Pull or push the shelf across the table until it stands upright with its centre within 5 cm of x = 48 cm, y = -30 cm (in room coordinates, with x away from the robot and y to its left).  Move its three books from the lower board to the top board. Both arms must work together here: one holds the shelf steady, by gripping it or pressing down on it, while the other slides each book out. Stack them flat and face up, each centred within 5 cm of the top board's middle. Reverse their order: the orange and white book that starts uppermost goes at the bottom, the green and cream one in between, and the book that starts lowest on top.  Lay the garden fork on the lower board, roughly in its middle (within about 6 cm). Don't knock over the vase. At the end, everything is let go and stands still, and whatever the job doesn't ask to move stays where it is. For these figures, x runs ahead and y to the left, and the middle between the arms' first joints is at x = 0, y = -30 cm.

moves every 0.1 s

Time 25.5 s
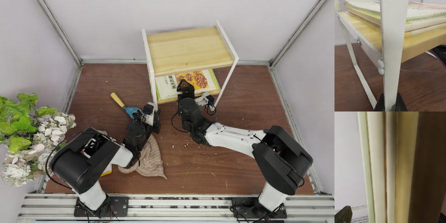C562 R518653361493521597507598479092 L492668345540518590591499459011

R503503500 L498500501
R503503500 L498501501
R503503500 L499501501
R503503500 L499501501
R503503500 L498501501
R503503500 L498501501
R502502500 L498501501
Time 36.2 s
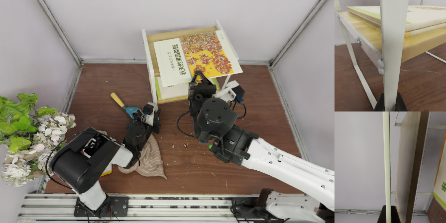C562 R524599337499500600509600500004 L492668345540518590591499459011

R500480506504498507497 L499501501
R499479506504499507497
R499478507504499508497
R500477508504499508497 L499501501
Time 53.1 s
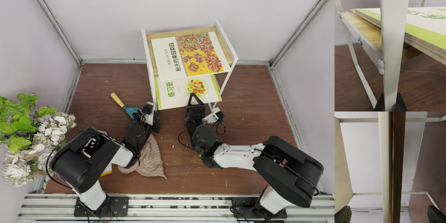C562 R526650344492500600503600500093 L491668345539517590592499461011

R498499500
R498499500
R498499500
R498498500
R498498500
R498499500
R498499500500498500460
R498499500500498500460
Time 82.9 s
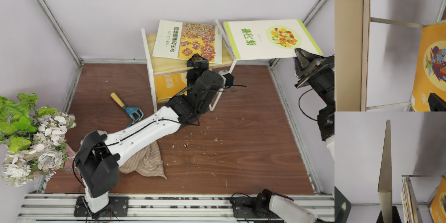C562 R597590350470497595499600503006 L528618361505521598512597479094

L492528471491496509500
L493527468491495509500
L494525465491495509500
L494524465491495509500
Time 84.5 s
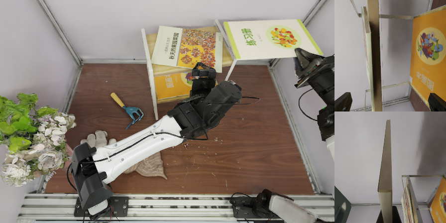C562 R597590350470497595499600503006 L527613346499527596504596473094

L492484492
L492484492
L492484492
L492484492
L493485493
L496490495
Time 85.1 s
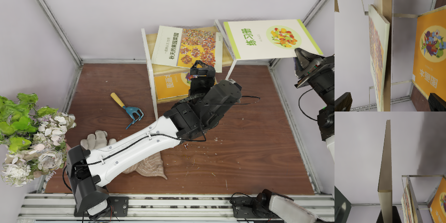C562 R597590350470497595499600503006 L525609344499525597505597475094

L499498498
L500503500
L501503500
L501503500
L501503500
L501503500
L501503500
L501503500
L501503500
L501503500
L501503500
L501503500
L501502500
L495509494498500493495
L489515487497500487495
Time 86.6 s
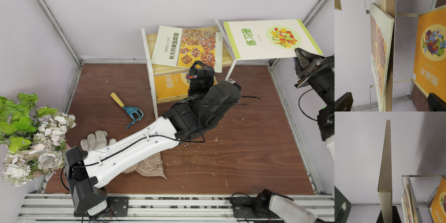C562 R597590350470497595499600503006 L524610343498526597506596474091

L482524480496500479490
L480525478496501473490
L488515484498501474490
L492514489498500473490
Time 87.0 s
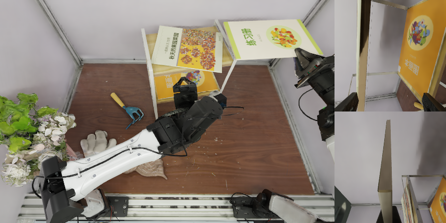C562 R597590350470497595499600503006 L516617336501530595520593470077

L494516492497500471490
L490524492495499469490
L488525493495499467490
L487525496495498465493
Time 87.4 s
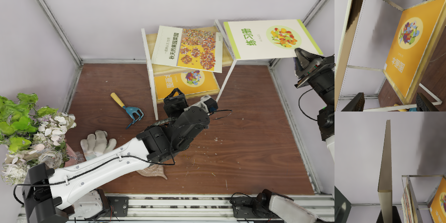C562 R597590350470497595499600503006 L512625332507534594541585466062

L484527498495497464500
L484529499494497463500
L485530499494498463500
R493500499 L486529499495498463500
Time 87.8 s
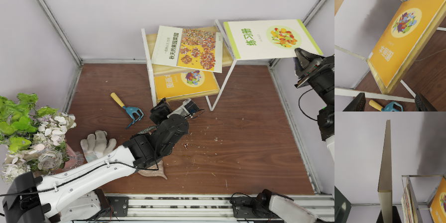C562 R597590350470497595499600503006 L503636330512538592564567464061

R485500498500499500496 L486528499495498463500
R472501495500498500496 L490524499495498464500
R461499491500497500496 L492520500496499465500
R468496489 L497512501497500471500
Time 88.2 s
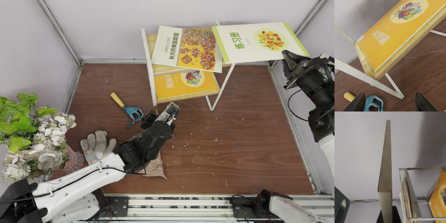C562 R587593350465499594498600500006 L497646329518539590581545464061

R469492488 L496513502499500473500
R469492489503502499496 L494515503500499475500
R473495491502502500496 L493515502501499478500
R470496490501501500496 L490519505502499477500
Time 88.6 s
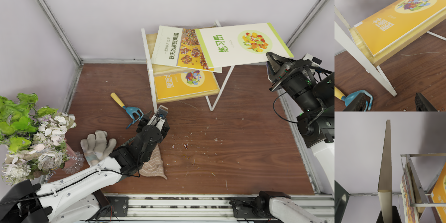C562 R575592348461499592499600501006 L493653329523538590589529465061

R471495490502502500496 L488520507505498474500
R475494491502502499496 L489519508505498476500
R471494490 L494518512506498477500
R471493490503501500496 L498512518508499476500
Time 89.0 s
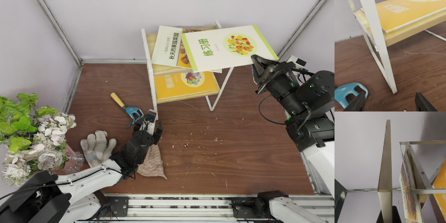C562 R563593346459500591499600500006 L487662331523533592595514471061

R476493491503502500496 L499506517509499478500
R476493491503502500496 L504503524510501483500
R479493492503504500496 L511494530511502486500
R483493494503504500496 L512492529510503489500
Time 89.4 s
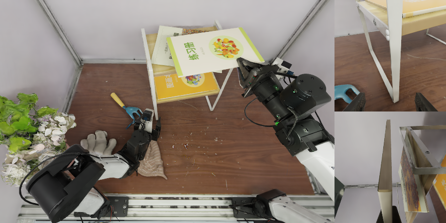C562 R552593343456500590500600500006 L487669338524527593596505474061

R484494495503504500496 L512487526510503491500
R488495497503505501496 L511485520509503492500
R488496498503505501496 L509491516507503494500
R488496499503503501496 L507496514505503496500
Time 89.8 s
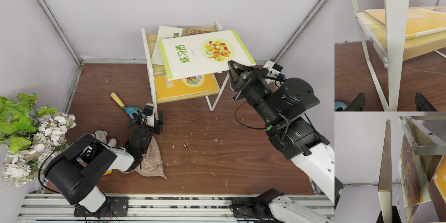C562 R546594341457501590501600500006 L489666344525520595597501474061

R493495501503503501496 L505498510503503497500
R495493501504503501496 L503498507503502498500
R495491500504503501496 L503498505502502498500
R493491499504502501496 L503499504502502499500
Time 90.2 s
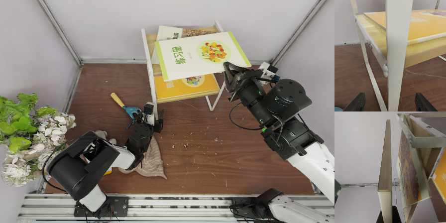C562 R543595341458502591501600499006 L490666345526518595596500474061

R492491499504502501496 L502500504
R493490499504502502496 L502501503
R495489499505502502496 L502501503
R499488500505502502496 L502501503
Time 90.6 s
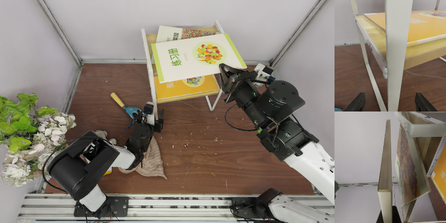C562 R541596341459502591502600499006 L490666345526517595596500474061

R501487501505502502496 L502501503
R501488501504501502496 L502502503
R501489500504501502496 L502501503
R501489500504501502496 L502501503
R501488500504501502496 L502501503
R501488500504501502496 L502501503
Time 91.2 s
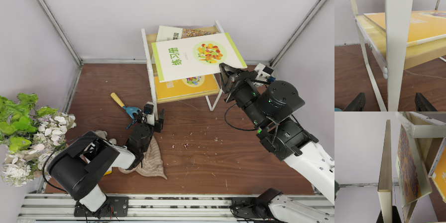C562 R541596341459502591502600499006 L490666345526517595596500474061

R501488500504501502496 L502501503
R500488500504501502496 L502501502
R500488500504501502496 L501500502
R500489500504501502496
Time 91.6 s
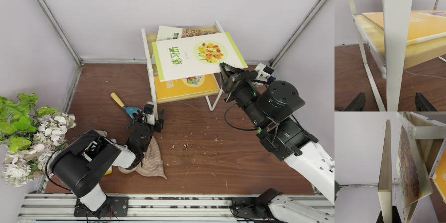C562 R541596341460501592502600499006 L490666346527517595596500472061

R500489499504500502496
R500490499504500502496
R499491499503500502496
R499492499503500501496
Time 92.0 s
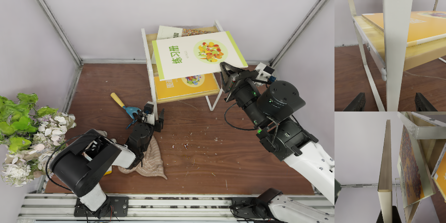C562 R541595341460500592501600500006 L490666346528516595596500472061

R500492499503500501496
R500492499503500501496
R499492499
R499492499503500501496
R499492499503500501496
R500492499
R500492499503500502496
R500492499503500502496
R499492499
R499493499
R500493500
R500493500
R499494499
R499493499
R497502499503500502496 L501500499500500500495
R495510497504500502496 L502500499500500500495
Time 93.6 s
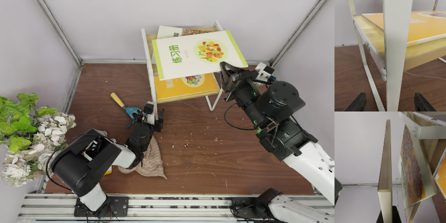C562 R541596341460499592501600501006 L490666346528516595596500472058

R494519497505499502496 L502500499500500500490
R495521497505500503496 L502500499500500500490
R498515498506500503496 L502500499500500500490
R500510498507500504496 L502500499500500500490
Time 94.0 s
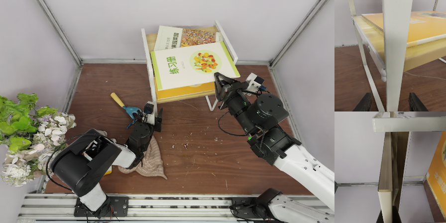C562 R539606340459499591501600502006 L490666346528516595596500472044

R500512498504500502496 L501500499500500500490
R499517499501500500496 L500500499500500500490
R499523500496500497496 L501500499500500500490
R498530501492500494496 L501500499500500500490
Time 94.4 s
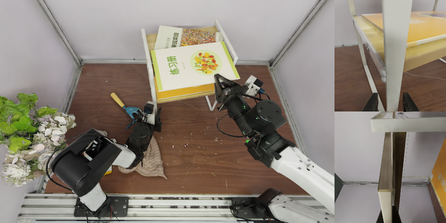C562 R540607340460493591499600507006 L490666346528516595596500472029

R498529501491500494496 L501500499500500500490
R498529501491500494496 L500500499500500500490
R497529507491500494496 L501500499500500500490
R495529513491500495496 L500500499500500500491
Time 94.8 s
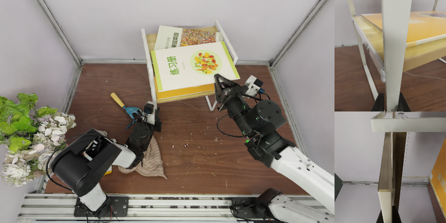C562 R540607340460493591499600507006 L491666346528516595596500471014

R494529519490500495496 L500500499500500500493
R492528523490500495496 L499500500500499500494
R494528518490500495496 L500500499500500500495
R496529517490500495496 L500500499500500501495
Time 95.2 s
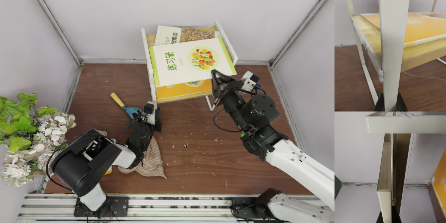C562 R538607345460493591500600508006 L491666346529516594596499471012

R496530515489499496496 L499500499500500501505
R496530517489499496496 L500500499
R496530515489499496496
R497530514489499496496
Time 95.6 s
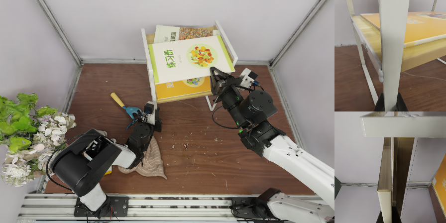C562 R537606347460492591500600508006 L491666346529516594596499471012

R497530514489500496496
R496530515489500496496
R497530515489500496496
R497530512489500496496
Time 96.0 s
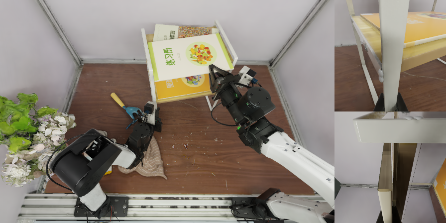C562 R537606350460492591500600508006 L491666346529516594596499471012

R498530509489499496496
R498530507489499495496
R498531507489499495496
R498530507489499496496
R498531507489499496496
R498530507489499496496
R498530507489500496496
R498530507489500496496
R498531507489500495496
R498530507489500496496
R498530507489500496496
R498530507489500496496
R498530507489500496496
R498530507489500496496
R498530506489500495496
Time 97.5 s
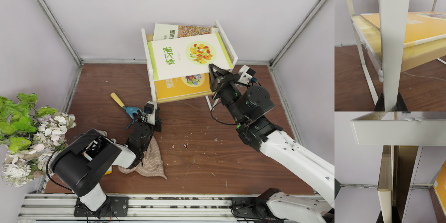C562 R536606351460493591500600508006 L491666346529516594596499471012

R498530506489499495496
R498530505489499495496
R500517503495500498540 L500502501
R501504500501500500540 L502503502
R501508500499500499540 L502503502
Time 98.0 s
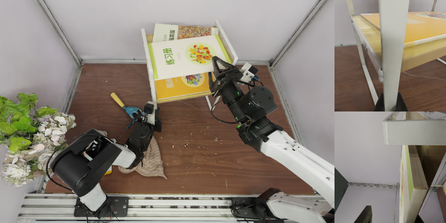C562 R537602350460485590495599514046 L491666346529516594596499471012

R500522502494500496540 L502503503
R500525502493500495540 L501503503
R499533504490501493524 L501503503
R500541497487501492507 L501503503
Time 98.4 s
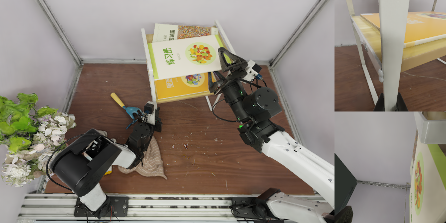C562 R537596349460478589492598521091 L491666346529516594596499471012

R501545488486501491500 L501503503
R502549475486500491500 L501503503
R503541464489500493500 L501503502
R500534467491505494500 L502502502
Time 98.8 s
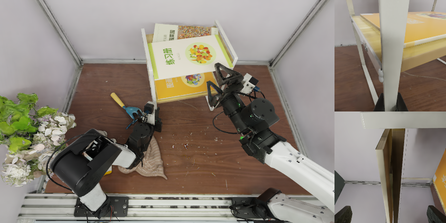C562 R537608341459490591497599510092 L491666346529516594596499471012

R497536477489511494500 L502503502
R493548490486515493500 L501503502
R494560497484517491500 L501503503
R497565501484518491500 L501502503
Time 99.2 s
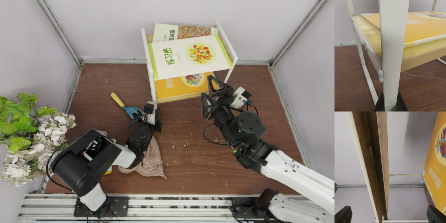C562 R532616336467498594500600502092 L491666346529516594596499471012

R498565501484518491500 L501502502
R498561500485518492500 L502502502
R498557498485517492500 L502502502
R497555501485518492500 L501503503
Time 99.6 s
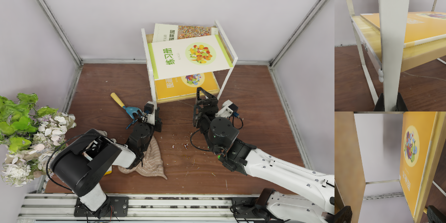C562 R529631336479511597505599490092 L491666346529516594596499471012

R497551505486518493500 L501503503
R500534505490515495500 L501502503
R501527515493510496500 L502503502
R501521525496506496500 L501502502
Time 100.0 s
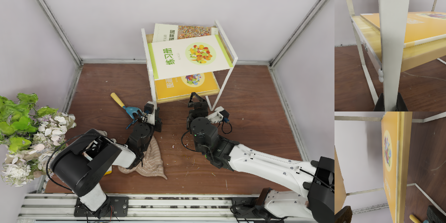C562 R526643338491522597506597479092 L491666346529516594596499471012

R499517524497504496500 L501503503
R499516530498502497500 L501502503
R496511531 L501502502
R495507529 L502502502
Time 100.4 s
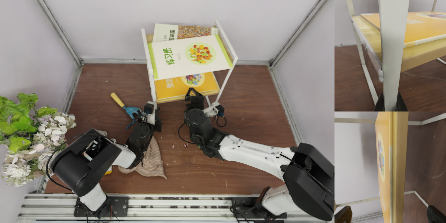C562 R525649348496524597506597477092 L491666346529516594596499471012

R494509526 L501503502
R494510521499498497500 L501503503
R495510520499499497500 L501502503
R497510518499499496500 L501502503
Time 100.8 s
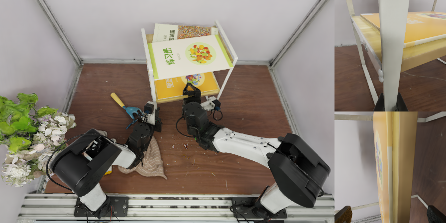C562 R523651354495523597505597477092 L491666346529516594596499471012

R498508513498499496500 L502502502
R498507511498499496500 L502502502
R498507509498499497500 L502503502
R499509510498499496500 L501502503
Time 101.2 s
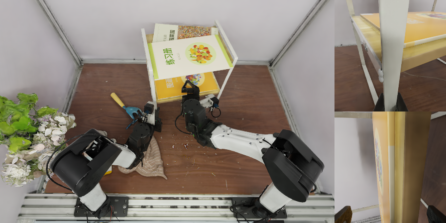C562 R522651358495523597505597477092 L491666346529516594596499471012

R500511510498499496500 L501502503
R500511510498499496500 L501503503
R500509508498499496500 L501503502
R500507506498499496500 L501502502
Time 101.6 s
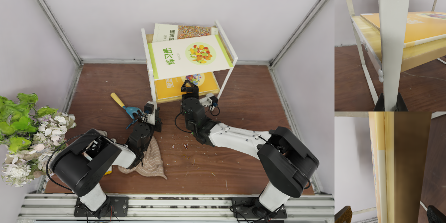C562 R522653360495523597506597477092 L491666346529516594596499471012

R500505504498500496500 L501502502
R501505503498500497500 L501502503
R501506503498500496500 L501502502
R501508502498500496500 L502503502
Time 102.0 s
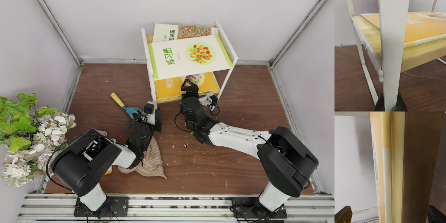C562 R522653361494523597505597478092 L491666346529516594596499471012

R502508502498500496500 L502502502
R502507502498500496500 L501502503
R502507502498500496500 L501502503
R502507502498500496500 L501503503
R502507502498500496500 L502502502
R502508502498500496500 L502502502
R502508502497500496500 L502502502
R502508502497500496500 L501502503
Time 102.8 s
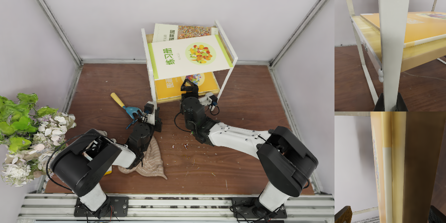C562 R522652361494522597505597478092 L491666346529516594596499471012

R502508501497500495500 L501503503
R502508501497500496500 L501503503
R502508501497500496500 L501502503
R502508501497500496500 L501502503
R502508501497500496500 L501502503
R502508501497500496500 L501502502
R502508501497500496500 L501502502
R502507501498500496500 L502502502
R501506501498500497500 L501502502
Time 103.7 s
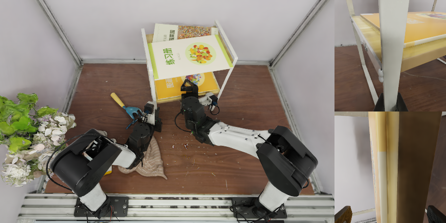C562 R522654361495524597507597476092 L491666346529516594596499471012

R500504501 L501502503
L501502503
L501502503
L501502502
L501502502
R501508500 L501502502
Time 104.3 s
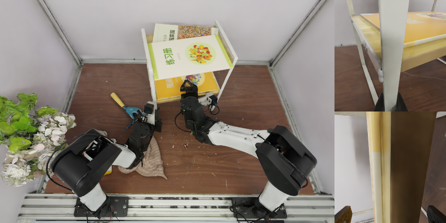C562 R522655361495525597508597476092 L491666346529516594596499471012

R501517500 L501502503
R501525500 L501502503
R501531499 L501503502
R502533497 L502502502
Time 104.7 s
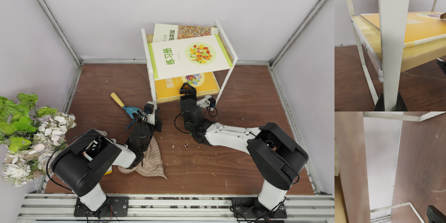C562 R522661362496525597509597476092 L491666346529516594596499471012

R502533497 L501502502
R503536496 L501502503
R504541495497499497500 L501502503
R501541489494499495500 L501502502
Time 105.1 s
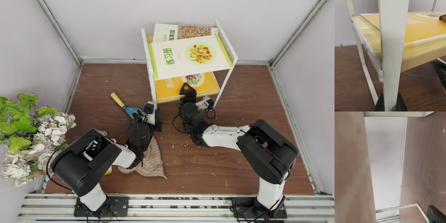C562 R521661364495516599501599484093 L491666346529516594596499471012

R497539484492499493500 L501502502
R499538475491499492500 L501502502
R502537469490499491500 L501502502
R504535460490499491500 L501502502
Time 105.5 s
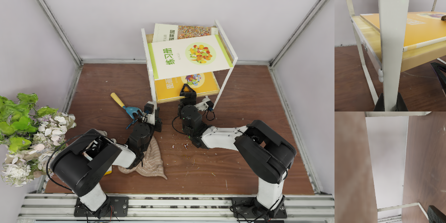C562 R521661362496514599500599486093 L491666346529516594596499471012

R506532455489498491500 L501502503
R508531453489499491500 L501502503
R510529455490499491500 L501502502
R510524461490500491500 L501502502
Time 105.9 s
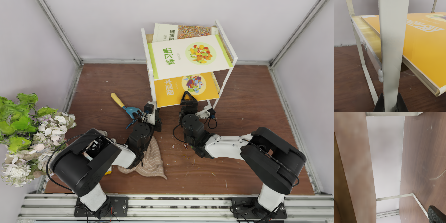C562 R521661351494516599501599484093 L491666346529516594596499471012

R510519467491500492500 L501502502
R510506475492500492500 L501502503
R510494481494500493500 L501502502
R511485486502499496500 L501502502
